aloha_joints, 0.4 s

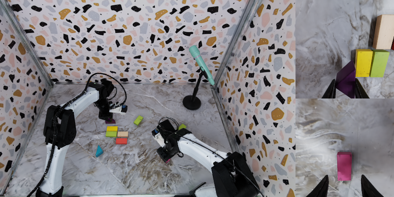R joints 30 79 43 -44 -1 -7, 216 -181 54, 15 9 -98, 60 -80 2, 52. L joints -21 133 114 -69 8 66, 421 119 60, -2 -15 -99, -100 -4 2, 28. Camera -129 -63 897, 64 -3 -77, -2 -100 3
[-0.370, 2.315, 1.987, -1.202, 0.139, 1.159, 0.30, 0.518, 1.387, 0.756, -0.762, -0.017, -0.130, 0.56]

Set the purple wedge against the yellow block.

[-0.382, 2.316, 1.917, -1.109, 0.150, 1.182, 0.19, 0.514, 1.462, 0.688, -0.628, -0.026, -0.129, 0.56]
